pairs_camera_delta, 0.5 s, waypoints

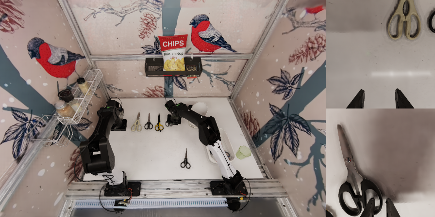R 76 120 1043, -8 49 87, 99 13 2, 13. L -271 138 869, 1 49 87, 100 0 -1, 38. Camera 883, 0 -65 -76

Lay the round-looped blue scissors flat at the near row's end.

R: position x=-14 y=-11 z=-65 rotation rx=-0.9 ry=+0.2 rz=-2.9 grip=+15 | L: position x=+0 y=+0 z=+0 grip=+1
